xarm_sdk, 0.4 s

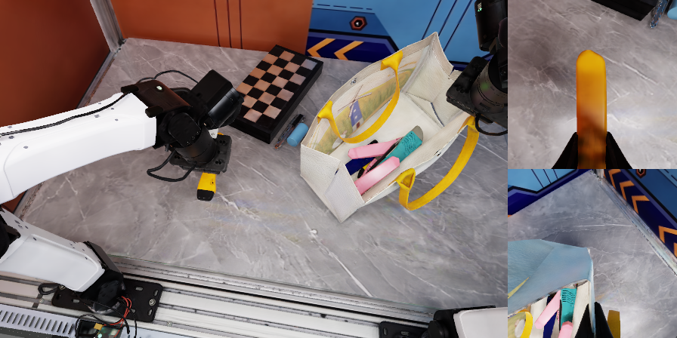R 332 -299 281, 53 -31 -79, -55 -83 -5, 4. L 257 150 123, 35 -5 -94, -3 -100 5, 26. Camera -120 3 687, 55 9 -83, 16 -99 0
right.set_servo_cartesian([331.6, -298.9, 280.9, -176.2, -37.8, -36.1])
right.set_gripper_position(34)
left.set_servo_cartesian([257.0, 149.7, 122.5, 177.2, -20.3, -0.9])
left.set_gripper_position(227)

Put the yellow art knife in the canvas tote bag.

right.set_servo_cartesian([331.5, -299.0, 280.8, -176.2, -37.7, -36.1])
right.set_gripper_position(0)
left.set_servo_cartesian([257.6, 90.4, 226.5, 173.1, -27.6, -10.9])
left.set_gripper_position(0)
